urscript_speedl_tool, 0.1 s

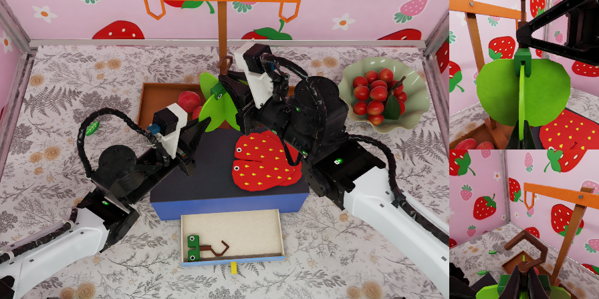R 1 526 381, -70 12 70, 70 -1 71, 10. L -45 613 347, 70 -2 71, 71 0 -70, 3. Camera 867, -1 90 43, 100 1 0

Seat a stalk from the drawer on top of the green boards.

speedl(in_tool([-0.030, 0.004, 0.005, 0.00, 0.00, 0.00]), a=5) # right
rq_move(255) # right
speedl(in_tool([0.000, 0.000, 0.000, -0.03, 0.00, 0.00]), a=5) # left
rq_move(255) # left
